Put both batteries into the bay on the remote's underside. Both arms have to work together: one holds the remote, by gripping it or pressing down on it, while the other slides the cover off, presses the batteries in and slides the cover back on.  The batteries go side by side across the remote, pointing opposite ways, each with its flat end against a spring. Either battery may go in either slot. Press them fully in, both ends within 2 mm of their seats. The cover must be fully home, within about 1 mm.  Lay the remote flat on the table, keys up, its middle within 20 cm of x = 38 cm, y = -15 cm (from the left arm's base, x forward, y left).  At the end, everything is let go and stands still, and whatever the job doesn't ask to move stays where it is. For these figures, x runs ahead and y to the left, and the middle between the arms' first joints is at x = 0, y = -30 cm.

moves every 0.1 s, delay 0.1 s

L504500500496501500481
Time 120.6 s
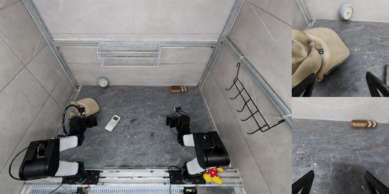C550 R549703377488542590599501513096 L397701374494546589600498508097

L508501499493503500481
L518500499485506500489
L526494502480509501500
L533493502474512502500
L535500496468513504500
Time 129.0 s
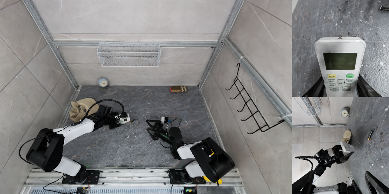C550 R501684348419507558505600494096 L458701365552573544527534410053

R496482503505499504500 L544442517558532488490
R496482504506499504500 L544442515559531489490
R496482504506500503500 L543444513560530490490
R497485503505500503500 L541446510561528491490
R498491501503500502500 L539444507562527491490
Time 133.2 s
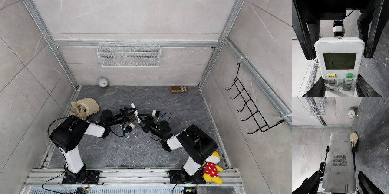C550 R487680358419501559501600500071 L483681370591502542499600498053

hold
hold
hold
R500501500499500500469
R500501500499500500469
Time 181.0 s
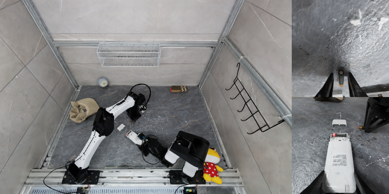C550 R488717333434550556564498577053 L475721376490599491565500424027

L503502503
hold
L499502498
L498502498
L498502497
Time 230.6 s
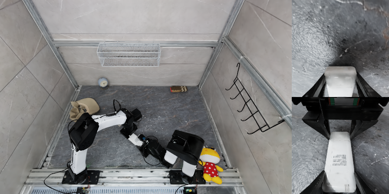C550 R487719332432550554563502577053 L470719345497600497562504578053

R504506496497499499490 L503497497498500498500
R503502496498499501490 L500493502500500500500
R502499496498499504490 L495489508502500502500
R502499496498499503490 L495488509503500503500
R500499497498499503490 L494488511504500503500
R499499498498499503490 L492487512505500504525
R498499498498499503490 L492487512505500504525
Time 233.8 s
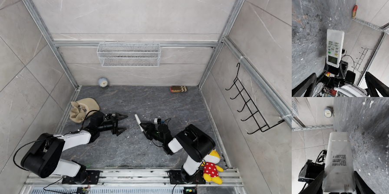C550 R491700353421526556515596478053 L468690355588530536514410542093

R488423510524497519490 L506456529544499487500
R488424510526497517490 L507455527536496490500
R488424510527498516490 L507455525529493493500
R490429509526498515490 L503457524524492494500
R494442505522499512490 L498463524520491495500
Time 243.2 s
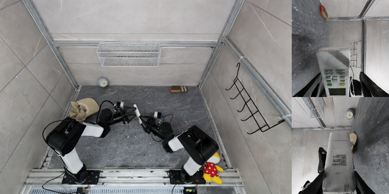C550 R489682357421502561499600496053 L483680369590506542505400502072

R496495496501496501490 L508501497
R495494495502495502490 L506500496
R494494495502495502490 L506500496
R494494495502495502490 L506499496500503499500
R494494495502495502490 L506499496500503499500
R494494495502495502490 L506499496500503499500
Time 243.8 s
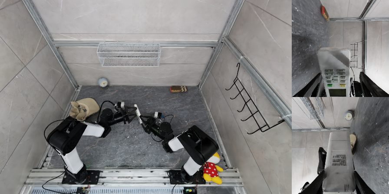C550 R490682358422503562499600495053 L483680370590506543506400502072

R494494494502495502490 L505499495500503499500
R494494494502495502490 L505499495500503499500
R494494494502494502490 L505500495499503499500
R494494494502494502490 L505499495499503499500
R494494494502494502490 L505499495500503499500
R494494494502495502490 L505499495500503499500
R494494494502494502490 L505499495499503499500
R494494494502495502490 L505499495500503499500
R494494494502494502490 L506500495500503499500
R494494494502494502490 L507501496500504499500
R494494494502494502490 L508502496500504499500
R494494494502494502490 L508502496500504499500
R493494493502494502490 L507502495499503499500
R492493493502494502490 L506502495499503499500
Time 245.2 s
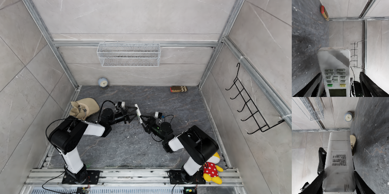C550 R491682358422503563500600495053 L484680370590506542505400502072

R492493493502493502490 L506502495499503499500
R492493493502493502490 L506502495499503499500
R492493493502493502490 L506501495499503499500
R492492493502493502490 L506501495499503499500
R492492493502493502490 L506501495499503500500
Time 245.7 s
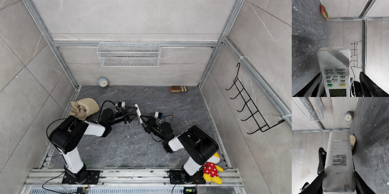C550 R491683358422503563500600495053 L484681370590505542505400502072

R492492493502493502490 L506501495499503500500
R492492493502493502490 L506501495499503499500
R492492493502493502490 L506501495499503499500
R492492493502493502490 L506501495499503499500
R492492493502493502490 L506500495
R492491493502493502490 L506500495
R492492493502493502490 L506500495
R492491493502493502490 L505499495
R492491493503493502490 L504499494500503499522
R492491493503493502490 L503499493500503499522
R492489493503493503490 L500500492499502499513
R501495503 L494499494
R514509521496511498490 L485494498
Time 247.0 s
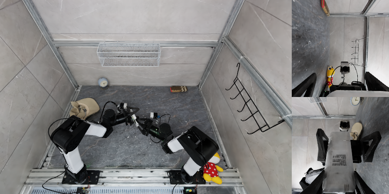C550 R484677350412496547496600501053 L487682367592506538506400503093

R516514525494514497490 L482494498501498498500
R514514523495513497490 L482494498501498498500
R512513521495513497490 L484492499502498498500
R510510518496511498490 L489489500502498497500
R507509513497509498490 L492487501503498497500
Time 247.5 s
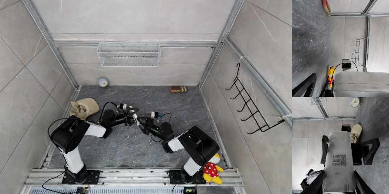C550 R486678353414497551497600499053 L486683367592507538506400504093

R505508508497506499490 L494487502503498497500
R503508504498503499490 L495487503503498497500
R500506500 L494486504503497497500
R499504498 L494486504503497497500
R499501497 L493486505503497497500
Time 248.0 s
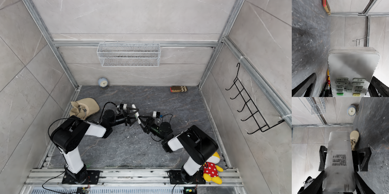C550 R488680356418499557497600497053 L486683367592507538506400504093

R499501497 L492486505503497497500
R499501497 L492486505503497497500
R499501497 L493487504503498497500
R499501497 L494487503503498498500
R499501498 L495488503503498498500
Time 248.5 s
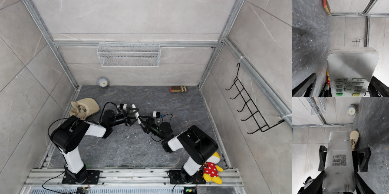C550 R488680356418500557497600497053 L486683367592507538506400505093

R499501498 L497490501503499498500
R499501498 L499495500
R500500498
hold
L499502499
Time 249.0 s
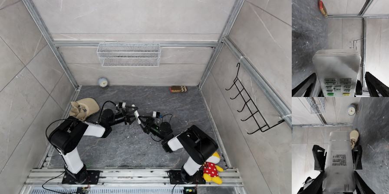C550 R487680356418500557498600497053 L485680368592504540504400502093

L499502499
L499503499
L500503499
L500503499
L500503499
L500503499
L500503499
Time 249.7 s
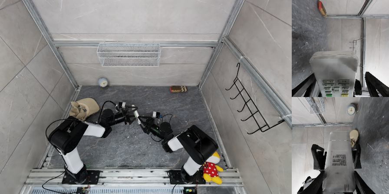C550 R487681356417500556498600497053 L485679368592504540503400502093

L500503499
L500503499
L500502499
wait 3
L500501500500500500477
L500501500500500500477
L499501499500500500486
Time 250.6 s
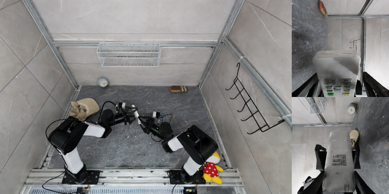C550 R487681356417500556498600497053 L485680368592504540504400502077

L498501499
L497501499500500500474
L497500499500500500475
L498499499501500500486
L498499499501501500492
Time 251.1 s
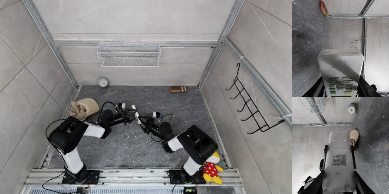C550 R487680355417500556498600497053 L484681367591505540504400503053

L498499499501500500492
L499499499501501500492
L499499500
L499499500
R500499500500501500540 L499498499
R500499500500501500540 L499498499
R500500500500500500528 L499498500
R499505500 L502497500
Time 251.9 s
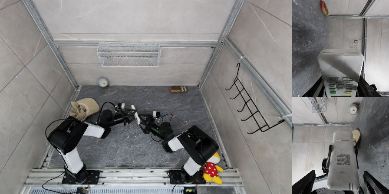C550 R487679355417498556497600499091 L484681367592505540504400503053

R499507500 L502496500
R499507500498500498500 L502497500
R499507500498500498500 L502497501
R499507500 L501497501
R500507501 L501497501
R500507501 L501497501
R504506497 L501497501500499500490
R509506494 L500498502499498500490
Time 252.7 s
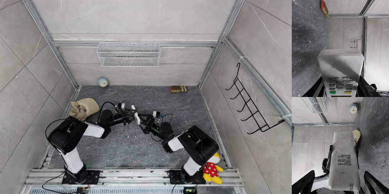C550 R488679355417498556497600498093 L484681367592505539504400503053

R520504486 L499502501494497504490
R530499480 L498506499489495508490
R536492475 L496512497483494514490
R537490472503498502500 L495519497478492518490
R532492473502497502500 L494528498474491523490
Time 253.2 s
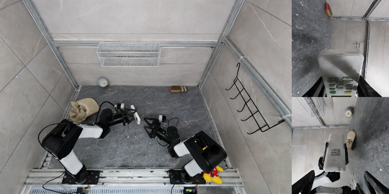C550 R498682350419502559499600495093 L483680366589514543510401510053

R528495473501496501500 L492535497472491526490
R516497480500496500500 L490540494471492529490
R508500486499495500500 L487543491471492530490
R501503491498495500500 L486542488471493532490
R500506495498497499500 L484541485472494533490
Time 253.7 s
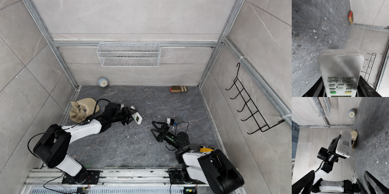C550 R508679343419498559497600499093 L482685367577547543533413536053

R499504495498497500500 L483541484472496535490
R499503497 L481547483472496537490
R499502497 L479552480471498539490
R500502497 L476551477471499540490
R500499498 L474547475472500540490
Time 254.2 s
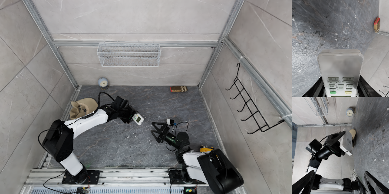C550 R508680342418500557497600497093 L482691367553579532557439555053

L472543474473501541490
R500498500 L471542472474502540490
R500498500 L470542471474503540490
R500497500 L469547471477503534490
R500498500 L469552472480502529490
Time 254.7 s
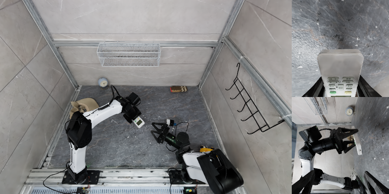C550 R508681341417500556497600496093 L482700366521597513575475561053

L470552473484501521490
L475549477488500516490
L479542480490500512490
L482539481491499511490
L484534483491499510490
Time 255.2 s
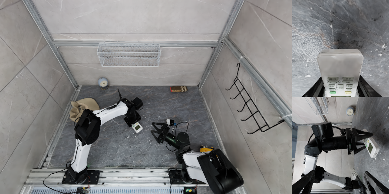C550 R508680341417499556497600497093 L478712364508600505579491561053

L484531482491499509490
L483527482491499509490
L482524481491499509490
L482522481490499510490
L481521480490499510490
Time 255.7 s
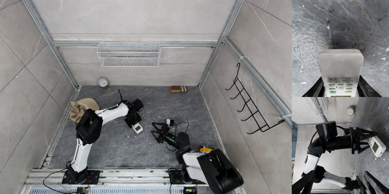C550 R508680341417499556497600497093 L479716364508599506579490561053

L481521480490499510490
L481520480490499510490
L482519480490499509490
L485513483492499508490
L489505488495499505490
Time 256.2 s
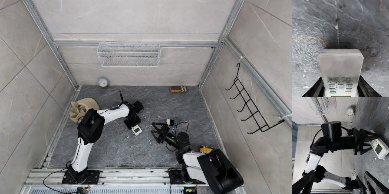C550 R508680341417499556497600497093 L476720362503600501579497561053

L494500493497499503490
L496500495
L498499498
L499499498
L499499498
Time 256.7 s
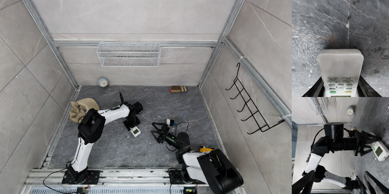C550 R508680341417499556497600497093 L474721360500600499579500561053

L499499498
L499499498
hold
hold
hold
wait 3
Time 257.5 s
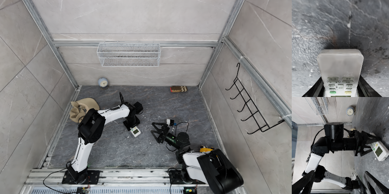C550 R508680341417499556497600497093 L474721360500600498579501562053

hold
hold
hold
hold
hold
L501500501501500499525
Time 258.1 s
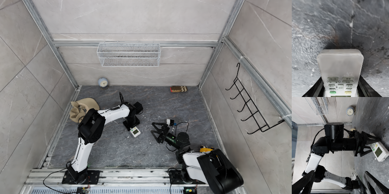C550 R508680341417499556497600497093 L474721359500600498579502562053

L501500501501500499525
L502500503501500499518
L506501506502500497500
L507501506503500497500
L506501506502500497500
L506501506502500497500
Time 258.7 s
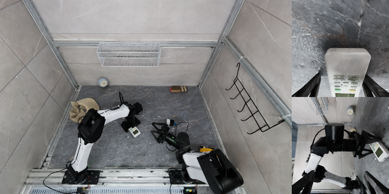C550 R508680341417499556497600497093 L473721358497600496579505562076

L504501504
L501494501
L499487499
L498469499
L499452500
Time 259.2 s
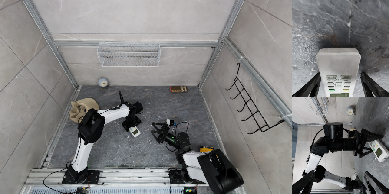C550 R508680341417499556497600497093 L474720360500600498579501562076

L498444499
L496442497
L493454493
L493465492
L493476492
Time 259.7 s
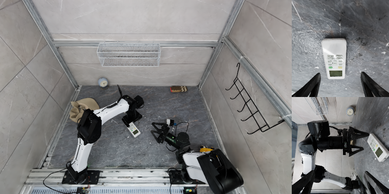C550 R508680341417499556497600497093 L476707361501600498579501562076

L494481494
L496482497
L498482498
L498484499
L499488500
